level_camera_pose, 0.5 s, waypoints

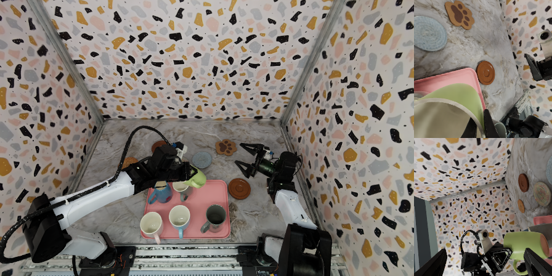R 152 634 456, -81 4 58, -11 97 -23, 91. L -37 677 398, 69 61 39, 72 -65 -25, 8. Camera 886, 2 76 65, 100 -2 0
R538658364419504558489597477091 L491669349569561539572435475008

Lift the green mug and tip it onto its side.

R529658363410505544493597475092 L485657353586525545540413473000
